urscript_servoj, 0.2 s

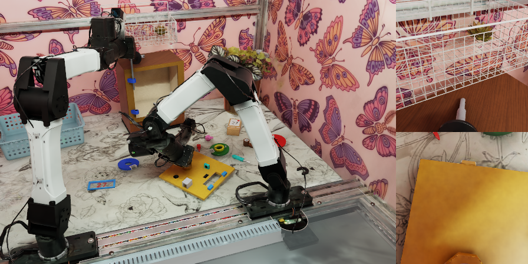R joints 61 114 72 -64 39 115, 231 -97 52, 44 -49 -76, -74 -67 0, 22. L joints -31 105 94 3 -1 -1, 502 18 369, 87 -48 -13, -48 -88 2, 13. Camera -685 148 715, 82 -26 -51, -30 -95 0
servoj([1.0697, 1.9969, 1.2524, -1.1142, 0.6860, 2.0102]) # right
rq_move(196) # right
servoj([-0.5331, 1.8311, 1.6463, 0.0504, -0.0259, -0.0119]) # left
rq_move(219) # left

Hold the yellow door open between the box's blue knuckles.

servoj([1.0659, 2.0018, 1.2471, -1.1105, 0.6894, 2.0042]) # right
rq_move(255) # right
servoj([-0.5269, 1.8031, 1.6665, 0.0166, 0.0040, 0.0057]) # left
rq_move(238) # left
